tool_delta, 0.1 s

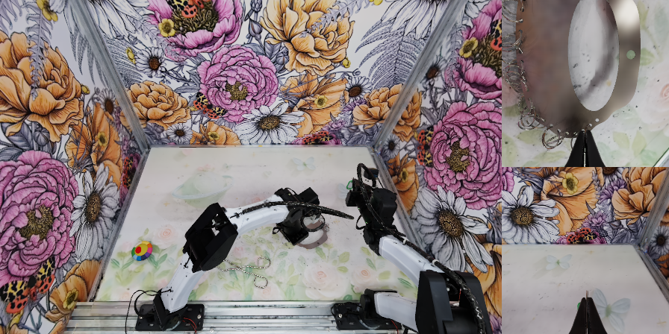R 368 697 521, 0 23 97, 100 0 0, 1. L 152 827 369, 23 97 -3, 50 -14 -85, 2. Camera 886, 0 76 65, 100 0 0

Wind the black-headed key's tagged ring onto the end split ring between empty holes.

R500500500500500500499 L483459506508478501498
